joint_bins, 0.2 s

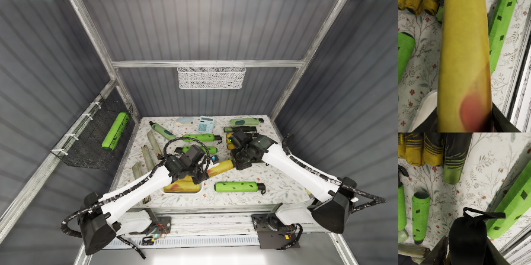R joints 36 85 76 -67 4 108, 252 -133 165, 23 10 -97, -92 -30 -25, 39. L joints -49 77 62 -43 12 18, 198 27 163, 18 -52 -84, -94 -33 0, 43. Camera -53 57 795, 63 -1 -77, -2 -100 -1

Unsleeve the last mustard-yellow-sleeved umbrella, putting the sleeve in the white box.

127 127 128 128 128 128 0 128 128 128 128 128 128 0
